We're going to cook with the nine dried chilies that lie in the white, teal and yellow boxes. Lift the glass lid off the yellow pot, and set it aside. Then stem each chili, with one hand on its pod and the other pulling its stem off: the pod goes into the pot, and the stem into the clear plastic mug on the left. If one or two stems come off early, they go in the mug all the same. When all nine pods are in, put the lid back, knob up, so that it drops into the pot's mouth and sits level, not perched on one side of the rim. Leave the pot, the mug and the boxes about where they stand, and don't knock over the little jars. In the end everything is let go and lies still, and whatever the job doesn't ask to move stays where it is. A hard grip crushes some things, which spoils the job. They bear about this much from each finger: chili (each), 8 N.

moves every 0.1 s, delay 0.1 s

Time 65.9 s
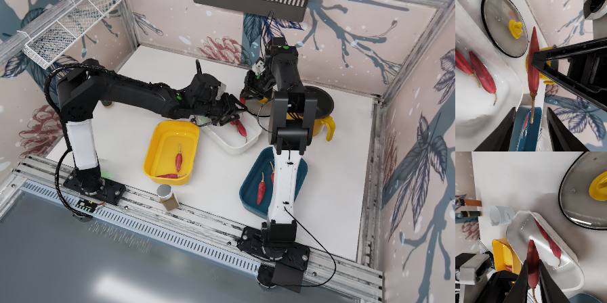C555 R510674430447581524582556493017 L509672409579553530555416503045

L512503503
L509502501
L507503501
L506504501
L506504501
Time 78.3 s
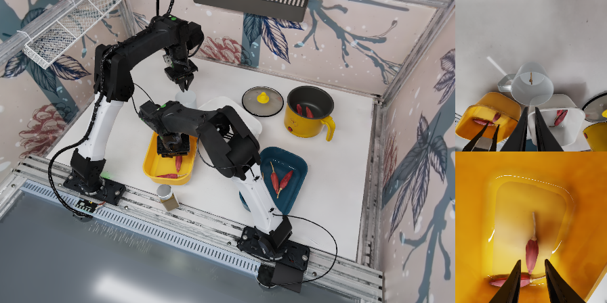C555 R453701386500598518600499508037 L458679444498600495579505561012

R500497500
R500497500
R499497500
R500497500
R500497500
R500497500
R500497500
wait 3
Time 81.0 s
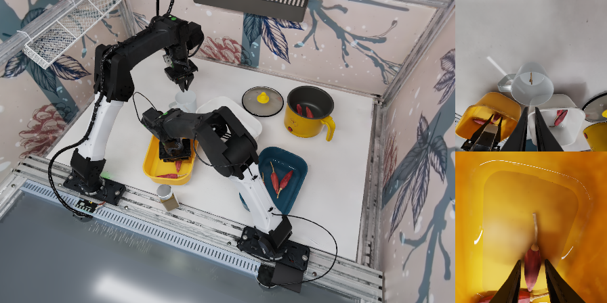C555 R454708386499598519600499508037 L458679444498600495579505561012

R500501500
R500502500
R500502499499500499479
R500502499499500499479
R500501499499500500488
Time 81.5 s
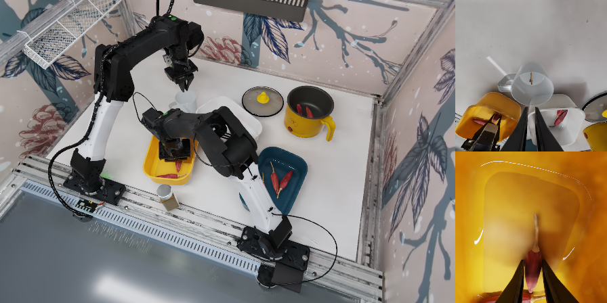C555 R453708386499598519600499508023 L458679444498600495579505561012

hold
hold
hold
hold
hold
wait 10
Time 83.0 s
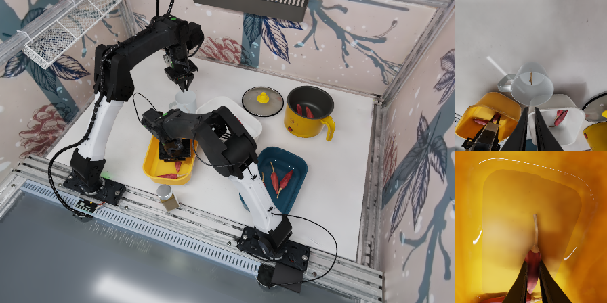C555 R453709386499598519600499508018 L458679444498600495579505561012

hold
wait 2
R500488501
R500476501
R501459501
R502447500
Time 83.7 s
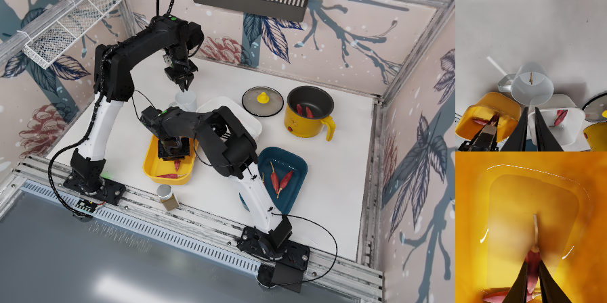C555 R452706386499598518600500508018 L458679444498600495579505561012

R509439501501500501500
R516435503501501503500
R535445510500502508500
R550456518499503512500
R564469525499503517500
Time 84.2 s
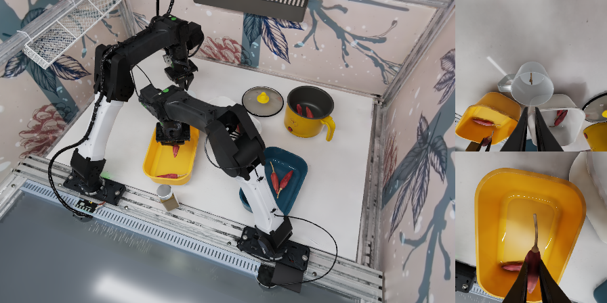C555 R456687390494598519600505505018 L458679444498600495579505561012

R567479527499502520500
R563483528501500522500 L521493492505509486535
R556482531503499525500 L543485484509517471535
R553480532505498526500 L563472478513524457518
R552479531507497526500 L582451485520528445500
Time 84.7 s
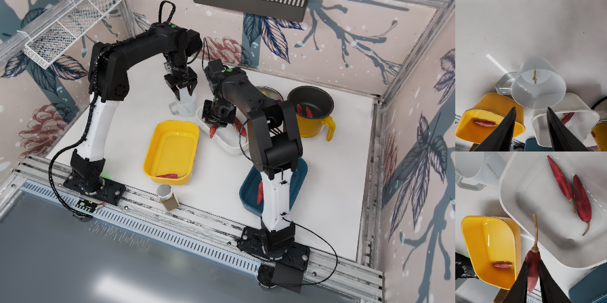C555 R488681403475595517596527490018 L458683438504599491583501556046

R552478530508497526500 L593442488524530439500
R551478531508497526500 L594445487523532439500
R528482522507495519500 L591450487522531442500
R507490510505493512500 L589449486521530444500
R489496497502491507500 L580454490519524453500
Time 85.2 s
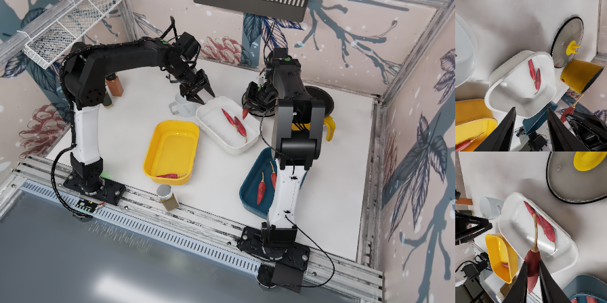C555 R512675417454585526585551485018 L480676429553584496581450529046

R485497496502492505500 L572457493517518461500
R490498498502495504500 L552463498514512472500
R493498499502496503500 L533475499509508481500
R495499500501497502500 L518480500505505488500
R497500500 L513481500504504490500
